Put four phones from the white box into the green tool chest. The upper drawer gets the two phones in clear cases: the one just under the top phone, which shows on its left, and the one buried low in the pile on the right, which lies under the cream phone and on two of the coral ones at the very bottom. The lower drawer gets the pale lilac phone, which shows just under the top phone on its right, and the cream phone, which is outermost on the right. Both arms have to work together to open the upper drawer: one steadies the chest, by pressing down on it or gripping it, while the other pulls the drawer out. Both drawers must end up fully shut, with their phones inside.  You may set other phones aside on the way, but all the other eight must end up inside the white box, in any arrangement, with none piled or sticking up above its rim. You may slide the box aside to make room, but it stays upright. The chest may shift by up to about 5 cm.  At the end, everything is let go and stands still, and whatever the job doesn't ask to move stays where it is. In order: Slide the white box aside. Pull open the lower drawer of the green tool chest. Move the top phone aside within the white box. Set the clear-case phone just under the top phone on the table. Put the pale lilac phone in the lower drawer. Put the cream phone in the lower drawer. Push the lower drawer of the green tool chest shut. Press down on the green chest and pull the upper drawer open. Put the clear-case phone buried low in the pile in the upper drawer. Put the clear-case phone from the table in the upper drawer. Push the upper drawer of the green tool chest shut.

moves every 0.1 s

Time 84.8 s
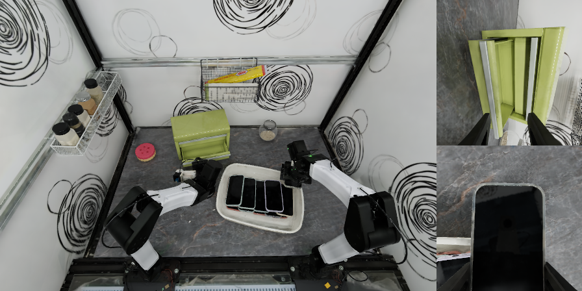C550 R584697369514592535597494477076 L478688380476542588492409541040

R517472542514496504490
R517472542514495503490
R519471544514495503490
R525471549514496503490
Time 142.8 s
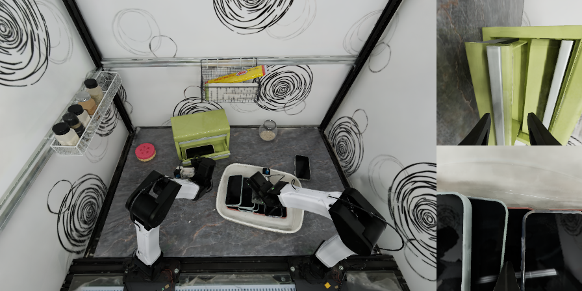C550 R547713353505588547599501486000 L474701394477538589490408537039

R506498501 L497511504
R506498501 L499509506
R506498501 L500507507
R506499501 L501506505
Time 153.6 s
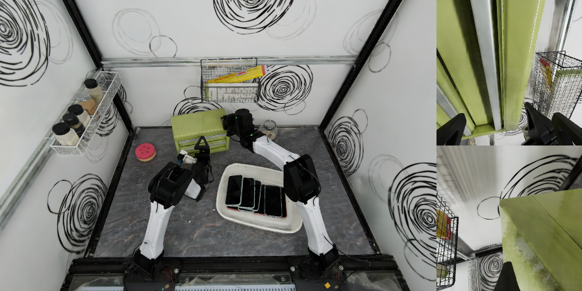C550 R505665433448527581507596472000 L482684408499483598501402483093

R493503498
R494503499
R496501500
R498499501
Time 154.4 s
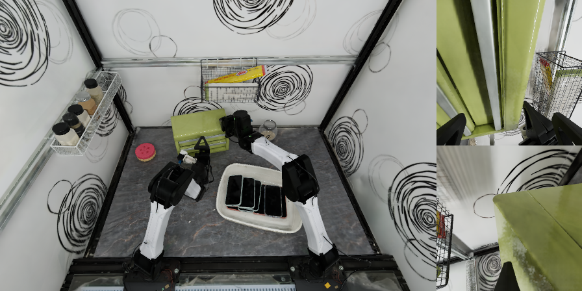C550 R503667433447527580507596472000 L482684408499483598501402483093

R500496500
R500498500
hold
hold
R500506498 L499499503
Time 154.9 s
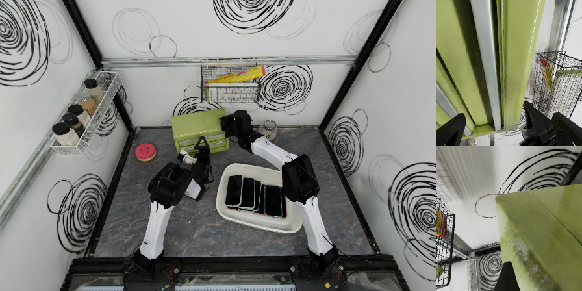C550 R503666433447527581507596473000 L482684408499483598501402483093

R500513497 L498500507502500499500
R500519497 L498500510
R501525497 L500501512
R500524497 L498505513502501500500
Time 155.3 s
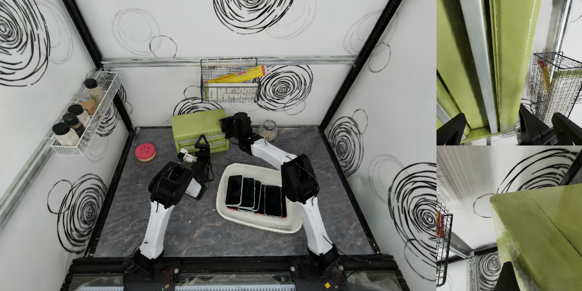C550 R503669432447525581506596474000 L482683410498481598500402481093

R500523498 L498508513
R500522498 L499508511
R500520498 L499506510
R501521498497500499500 L500505510502502500500
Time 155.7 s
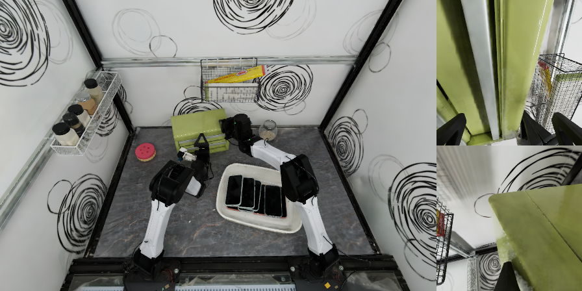C550 R503669432446523581505597476000 L481683412498480598500402480093

R501521498497500499500 L500507510
R501520498496500498500 L499508511
R501520498496500498500 L499507511
R501520498495500497500 L499504510502502500500
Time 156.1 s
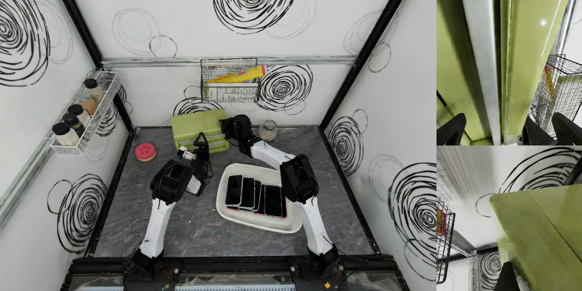C550 R503669432446521582504597477000 L481684415498478598500402478093

R501520498495500497500 L500506508
R501519498495500497500 L501507505
R501519498495500497500 L502506503
R501519498495500497500 L501504503
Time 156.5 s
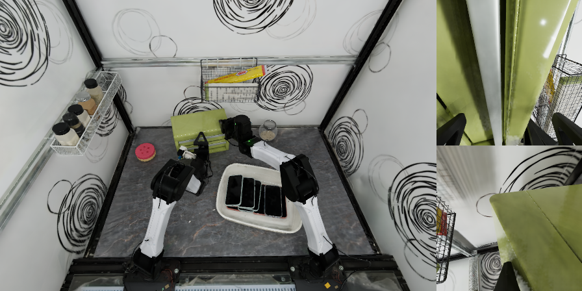C550 R503669432446521582503597478000 L481684416499478598500402478093

R501518498495500497500 L501504503
R501518498495500497500 L501504503
R501518498495500497500 L500502502
R501516498495500497500
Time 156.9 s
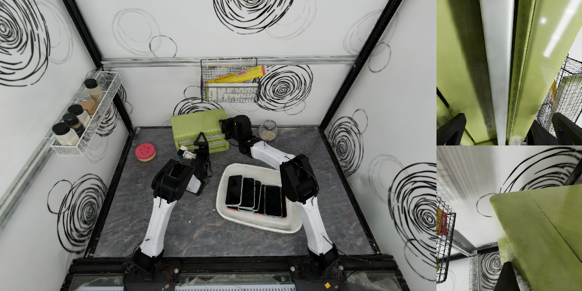C550 R503669432446520582503597478000 L481686416500478598500402478093

R501516498495500498500
R501516498496500498500
R501515498496500498500
R501515498496500498500
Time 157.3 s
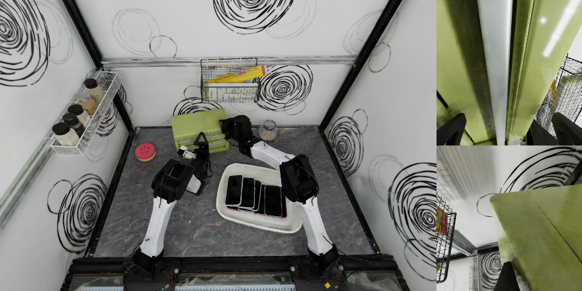C550 R503669432446520582503598478000 L481686416500478598500402478093

R501515498495500497500
R501515498495500497500
R501515498495500497500
R501515498495500497500
R501515498495500497500
R501515498495500497500
R501515498495500497500 L499492500
R501515498495500497500 L499484500
R501515498495500497500 L499477500
R501515498495500497500 L500471499
R501515498495500497500 L500465499
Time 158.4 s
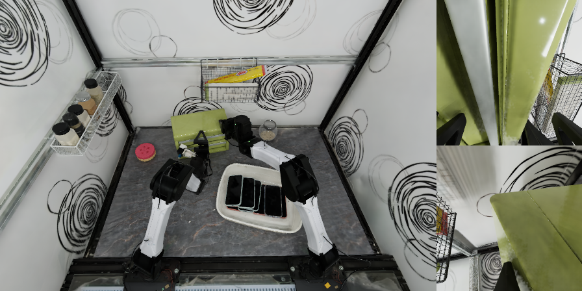C550 R503669432446520582503598478000 L481681417500477597499403477093

R501515498495500497500 L500466499
R501515498495500497500 L500478499
R501515498495500497500 L500487499
R501515498495500497500 L500487498
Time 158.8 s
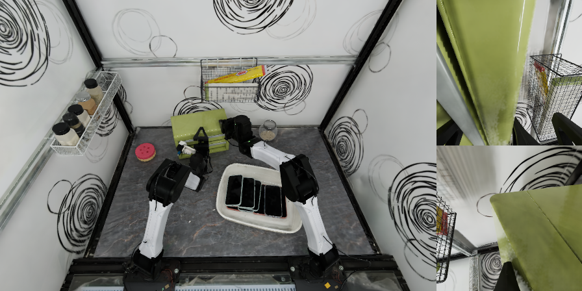C550 R503669432446520582503598478000 L481678417500478598500402478094

R501515498495500497500 L499487498
R501515498495500497500 L500487497
R501515498495500497500 L500487498
R501515498495500497500 L499487497
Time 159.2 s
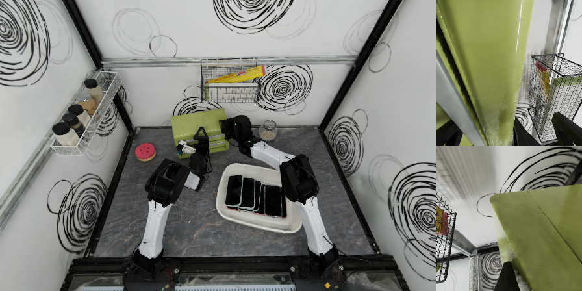C550 R503669432446520582503598478000 L481678417500480598501402480094

R501515498495500497500 L499487497
R501515498495500497500 L499487496503500499500
R501515498495500497500 L499488497504500499500
R501515498495500497500 L499488497504500498500
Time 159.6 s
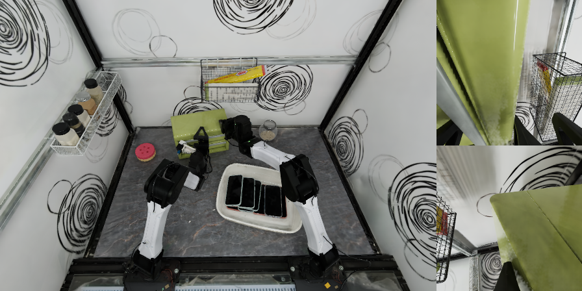C550 R503669432446520582503598478000 L481678417501482598502402482094

R501515498495500497500 L499488498504500498500
R501515498495500497500 L499488498504500498500
R501515498495500497500 L499488498504499498500
R501515498495500497500 L499488498504499498500
R501515498495500497500 L499489498504499498500
R501515498495500497500 L499489498504500499500
R501515498495500497500 L499489498504500499500
R501515498495500497500 L500489498504500499500
R501515498495500497500 L499489499504500499500
R501515498495500497500 L500489499504500499500
R501515498495500497500 L500489499504500499500
R501515498495500497500 L500489499504500499500
R501515498495500497500 L500490499503500499500
R501515498495500497500 L500490499504500499500
R501515498495500497500 L499490499503500499500
R501515498495500497500 L501490492503500498500
R501515498495500497500 L503490484502500498500
R501515498495500497500 L504490478501500498500
R501515498495500497500 L502490476
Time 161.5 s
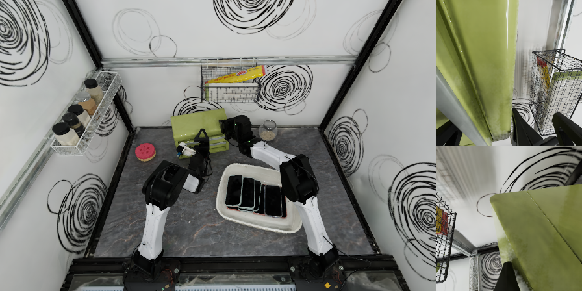C550 R503669432446520582503598478000 L483678413502484599502401484094

R501515498495500497500 L502490477501498498500
R501515498495500497500 L501490477501498497500
R501515498495500497500 L501490476501498497500
R501515498495500497500 L501490476501498497500
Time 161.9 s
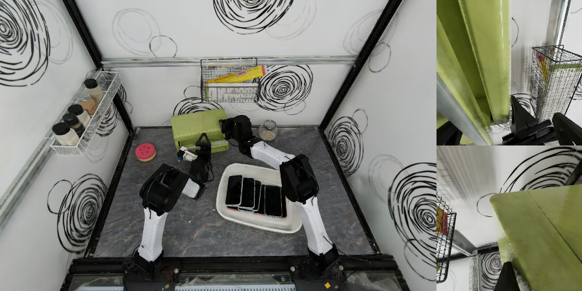C550 R503669432446520582503598478000 L485678405503487599503401487094

R501515498495500497500 L499490484502498497500
R501515498495500497500 L499490486503498497500
R501515498495500497500 L499490487503498497500
R501515498495500497500 L499489485503498497500
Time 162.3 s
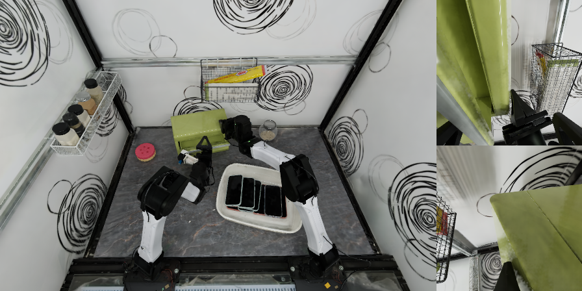C550 R503669432446520582503598478000 L486678401503489599504401488094

R501515498495500497500 L498489489503498496500
R501515498495500497500 L497489491503498496500
R501515498495500497500 L497489492503498496500
R501515498495500497500 L498489490503498497500
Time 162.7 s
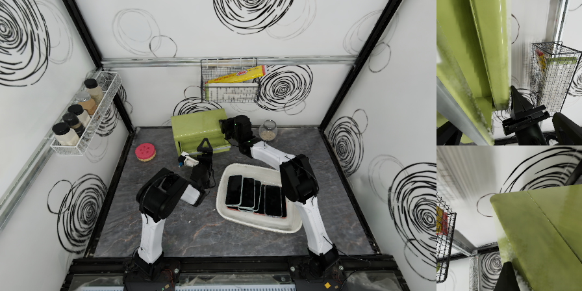C550 R503669432446520582503598478000 L487678398503490599504401490094

R501515498495500497500 L498489489503497497500
R501515498495500497500 L498489489503497497500
R501515498495500497500 L497489492503498496500
R501515498495500497500 L496489496503498497500
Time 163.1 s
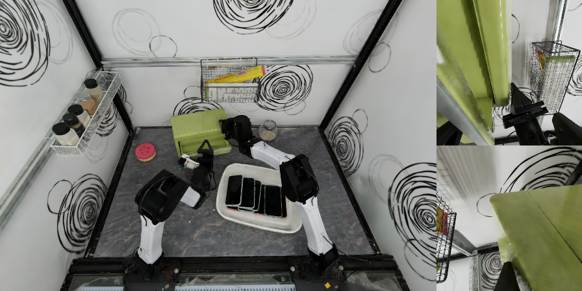C550 R503669432446520582503598478000 L487678395503491600504401490094

R501515498495500497500 L496489498504498497500
R501515498495499497500 L496489498504498497500
R501515498495500497500 L496489498504498497500
R501515498495500497500 L496489498504498497500
R501515498495500497500 L496489498504498497500
R501515498495499497500 L496489498504498497500
R501515498495500497500 L496489498504498497500
R501515498495499497500 L496489498504498497500
R501515498495500497500 L496489498504498497500
R501515498495500497500 L496489498504498497500
R501515498495500497500 L496489498504498497500
R501515498495500497500 L496489498504498497500
R501515498495499497500 L496489498504498497500
R501515498495500497500 L496489498504498497500
R501515498495500497500 L496489498504498497500
R501515498495500497500 L496489498504498497500
R501515498495500497500 L496489498504498497500
R501515498495500497500 L496493499500498497500
R501515498495500497500 L496497501496498497500
R501515498495500497500 L496503503490498497500
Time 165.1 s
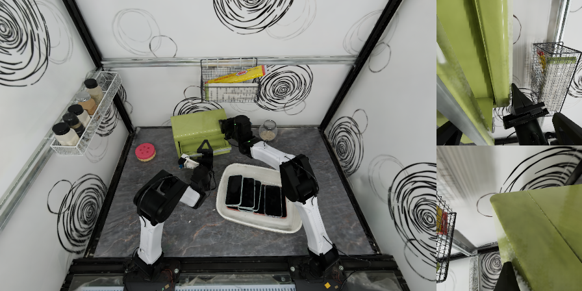C550 R503669432446520582503598478000 L487678395502493600503400493094

R501515499495500497500 L497510506485498498500
R502501499495500497500 L498516508481498499500
R502488499495500497500 L500521511478499500500
R509483487496499494500 L502524511478499501500
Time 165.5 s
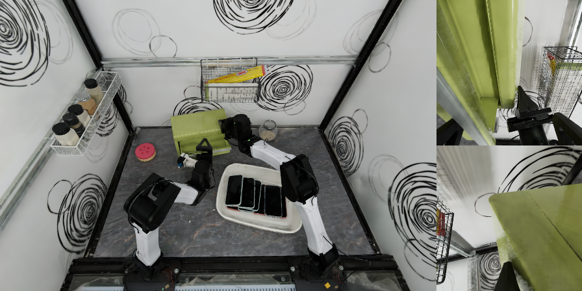C550 R502669432446524581505597475000 L486678396501506600500400506094

R517478476498497491500 L503527510479500501500
R518477475500497491500 L503527508482501502500
R520477472502496490500 L503527507486501502500
R522476470506495490500 L503526505488501503500
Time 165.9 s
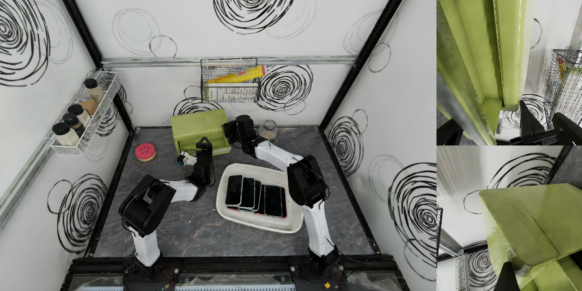C550 R507672424448535578516594469000 L486679397499514599498401514094

R526476464507495489500 L503526505489501503500
R520471474508495492500 L503526505490501503500
R515440482517494497500 L505524495487502503500
R518435479518494496500 L508521485485502503500
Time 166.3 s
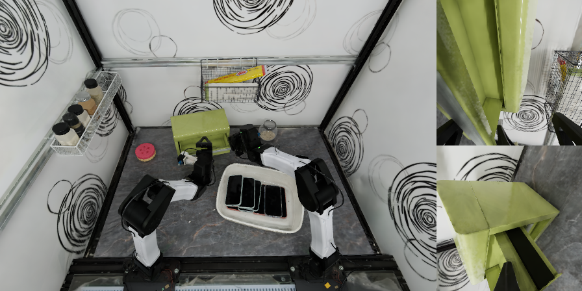C550 R514683411452552571533586460000 L486679397499517599497401517094

R522437474518493494500 L510519475482502504500
R517437484518494497500 L508519476484502504500
R516439486518494496514 L504513469486506505479
R508426501522495502506 L499523476486505507479
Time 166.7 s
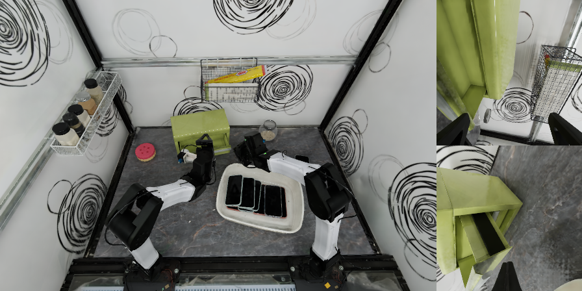C550 R521690399456564563549576457005 L488664392504512599489401512080

R503415509525497507500 L495554481480504513488
R496408519527498511500 L498582487475503517500
R494410522526499513500 L499593490472502519500
R494413522526499513500 L499592490473502519500
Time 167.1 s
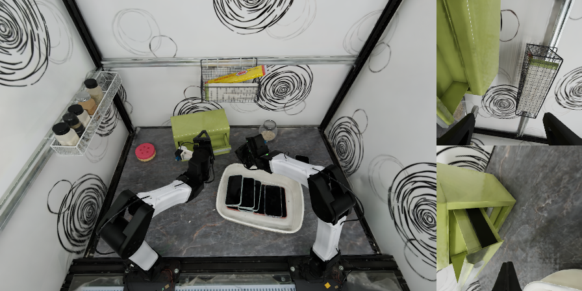C550 R522690397457566562552574458002 L488659391505508600487401509074

R494412522526499513500 L499592490473502518500
R493415522525499513500 L499585490474502517500
R492423520523499512500 L499567491478501515500
R498442505519497506500 L496537480483505511500
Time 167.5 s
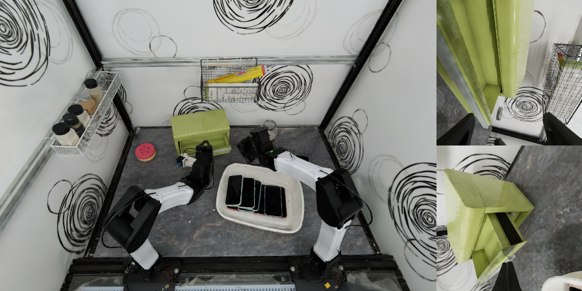C550 R522676399454556569549581467002 L488675389505523597497403524074

R507465489513496498500 L493515469487509508500
R516488476507495491505 L488498460490514507478
R521505469502495486505 L486483458493517505478
R521515469499496484500 L487483462494517505489
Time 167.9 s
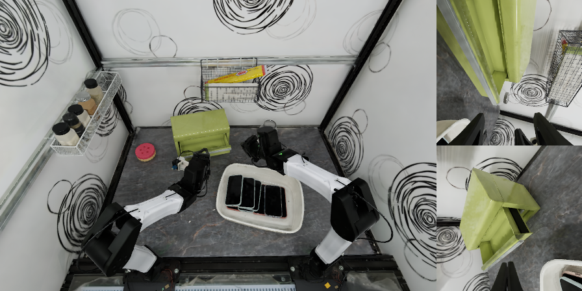C550 R526668392453554570555580476004 L487670378519527595501404527053

R522520469497496482506 L486491462493518507500
R523520469496497481506 L487498461491519509500
R522520470496497482500 L488501461490519509500
R523521468496497481510 L489501462491518508500
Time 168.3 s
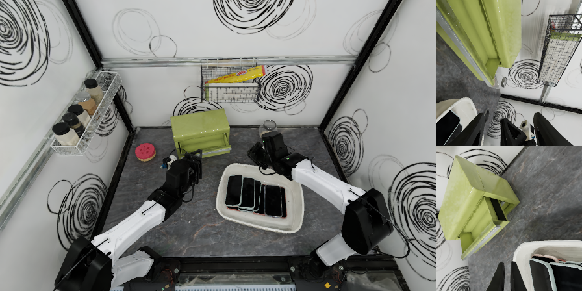C550 R533671382460564566569569476012 L483661368534526590507404525052

R525523466496496479510 L490504464491518508500
R521522470496497481506 L492509469491515508500
R520521468496496480513 L495515478491510507500
R522522467496496479513 L499517486491506506500
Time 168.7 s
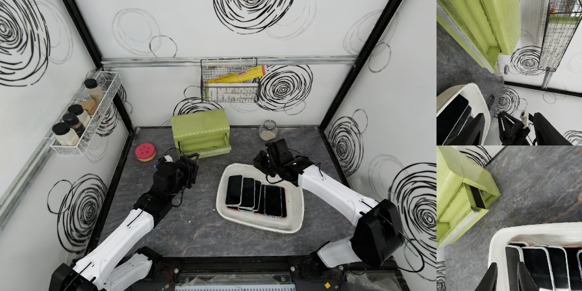C550 R540675372469573561581554477028 L481659361544529585512404526052

R520521470496497481507 L498517492492503505500
R522521468496497480516 L496513494494501505500
R524522467495497479516 L495510495495500504500
R522521470496497481509 L494509496496500504500
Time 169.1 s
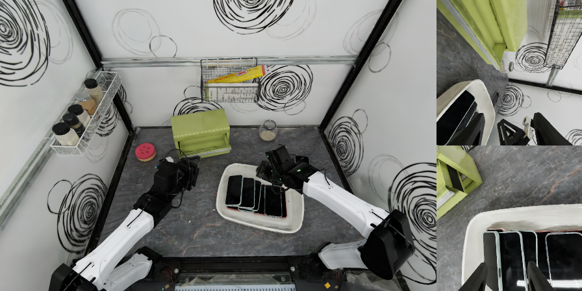C550 R545679362479580556590538479047 L482661360546533583515406529052

R524521469495497480519 L495507497496500503500
R526521468495497479519 L496503498498500502500
R523520471496497481511 L498500498
R524524470496497480515 L499496499
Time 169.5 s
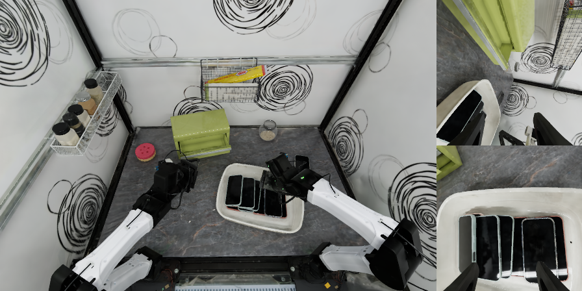C550 R551682352490585552596522482069 L480664359545537581518407532052

R523526473497498481514 L499495501
R522528474497498482508 L500496501
R519522482498499485500 L500496502
R514521490500500489514 L501496501
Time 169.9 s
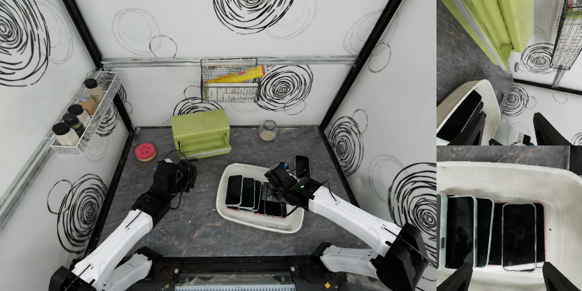C550 R556689344501588547599507485083 L480663359545537582517407532052

R509520496501501492513 L501497501
R506522497501501494507 L500498501
R503518500502501496500
R501516503503501497500
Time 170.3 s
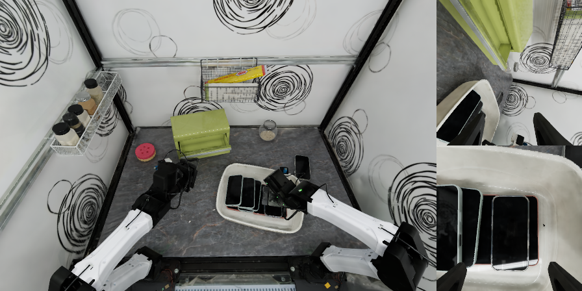C550 R559694341505589545599502485093 L480663359545536582517407532052

R500514504504501498500
R499514504503501498500
R499515503503501498500
R499513503503501498500
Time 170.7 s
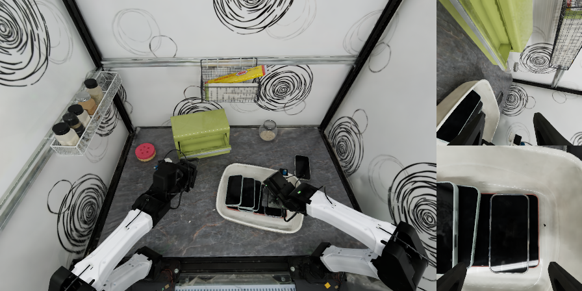C550 R559696341506589546599501486093 L480663359545536582517407532052

R500512503503501498500
R500510504503501498500
R499508505503501498500
R499507504503501498500
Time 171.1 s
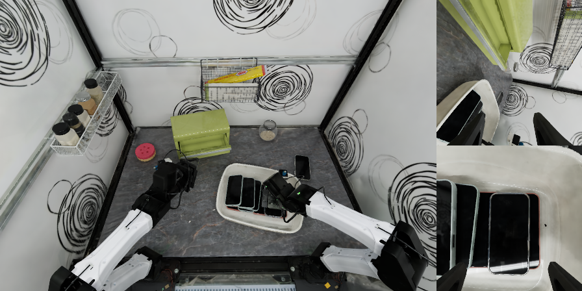C550 R559697341506589546599501486093 L480663359545536582517407532052

R500507504503501498500
R500507504502501498500
R500507503
R500504503
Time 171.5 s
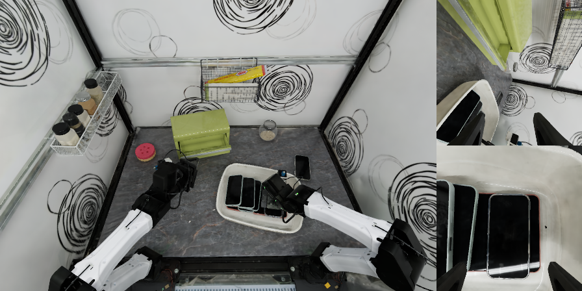C550 R559699341507588547599499486093 L480662359545536582517407532052

R500502501
hold
hold
hold
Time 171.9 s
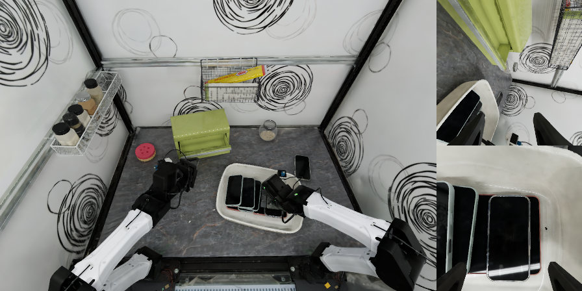C550 R559699342508587548599499486093 L480662359545536582517407532052

hold
R500512502
R501523505
R501521505
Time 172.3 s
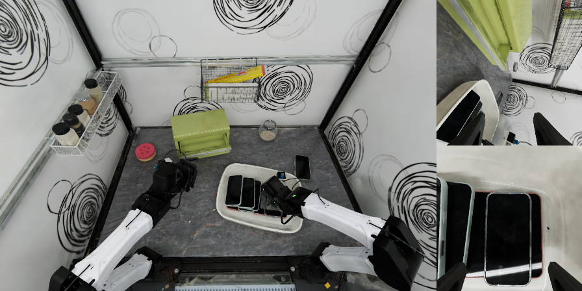C550 R560703341509588547599498485093 L480662359545536582517407532052

R499520507
R497515510502500503500
R498517510
R499514507
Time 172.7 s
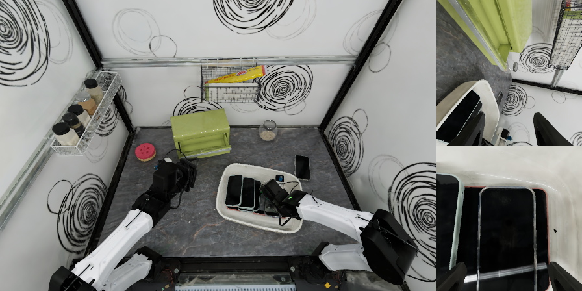C550 R560710342509588547599498484093 L480662359545536582517407532052

R498511507
R497509506
R498509504
R498509503
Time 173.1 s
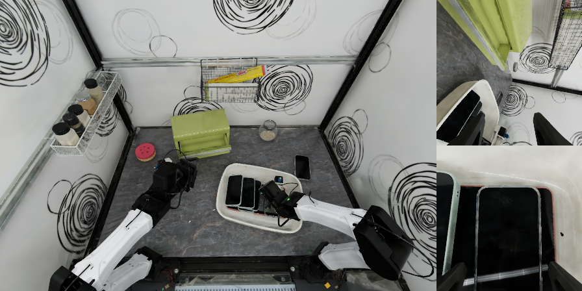C550 R559713343508587548599499484093 L480662359545536582517407532052

R499509503
R499510502
R499508502
R499505502
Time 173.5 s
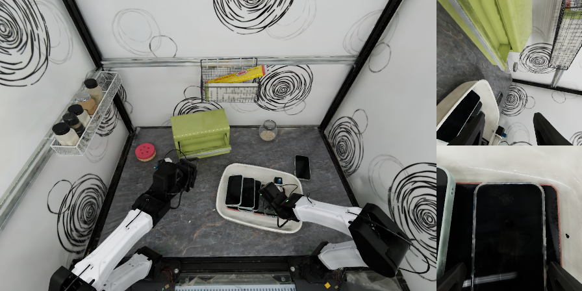C550 R559715344508587548599500484093 L480662359545536582517407532052

R499503502
R500503500
R501503500
R501502499
